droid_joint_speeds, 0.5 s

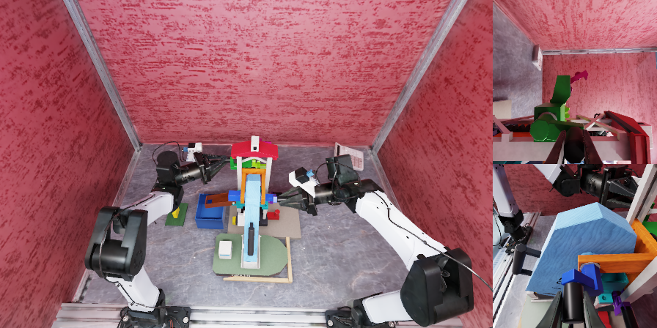R joints 15 83 66 -35 -63 -47, 281 -72 257, 3 93 -36, 100 -4 -2, 19. L joints -6 98 54 44 56 -90, 427 121 264, 47 -88 -1, 0 -1 100, 18. Camera -122 37 898, 65 1 -76, 2 -100 1

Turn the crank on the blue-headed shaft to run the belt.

[-0.01, 0.03, 0.04, -0.03, 0.00, -0.02, 0.83, 0.01, 0.00, 0.01, 0.01, 0.01, 0.00, 1.00]
